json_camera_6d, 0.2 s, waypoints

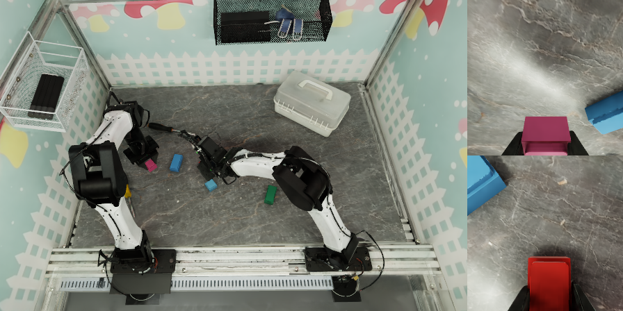R -97 38 1053, -36 6 93, 75 -57 33, 31. L -296 29 1005, 11 60 79, 76 -56 32, 30. Camera 948, -2 -50 -86
{"right": {"position": [-0.097, 0.038, 1.053], "rotation": [-0.554, -0.817, -0.161, 0.751, -0.574, 0.326], "gripper": 0.031}, "left": {"position": [-0.296, 0.029, 1.005], "rotation": [-0.640, -0.569, 0.516, 0.760, -0.563, 0.323], "gripper": 0.030}}

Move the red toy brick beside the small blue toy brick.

{"right": {"position": [-0.095, 0.037, 1.055], "rotation": [-0.554, -0.817, -0.159, 0.757, -0.574, 0.313], "gripper": 0.000}, "left": {"position": [-0.296, 0.029, 1.005], "rotation": [-0.638, -0.574, 0.514, 0.763, -0.563, 0.318], "gripper": 0.000}}
